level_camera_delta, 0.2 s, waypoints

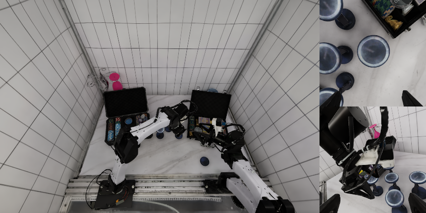R 228 648 373, -83 2 56, 54 32 78, 92. L 107 733 421, 22 95 23, 66 3 -75, 78. Camera 892, 0 77 64, 100 0 0

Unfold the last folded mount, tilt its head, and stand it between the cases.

R500500500500500500501 L484492485499500501501
